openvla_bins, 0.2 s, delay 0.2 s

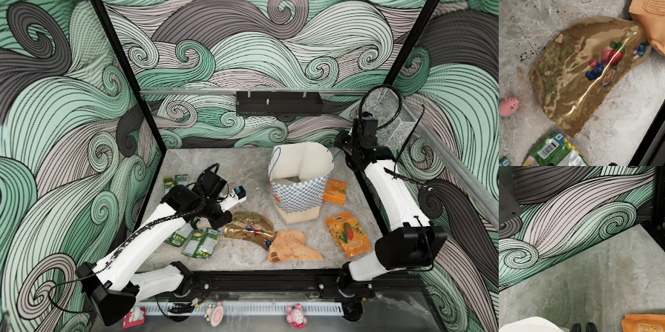R 371 -109 800, 13 -33 93, 91 42 2, 5. L -78 176 712, 37 39 84, 51 67 -53, 30. Camera 887, 0 -65 -76

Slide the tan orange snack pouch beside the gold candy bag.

126 130 116 129 127 128 107 128 128 128 128 128 128 81
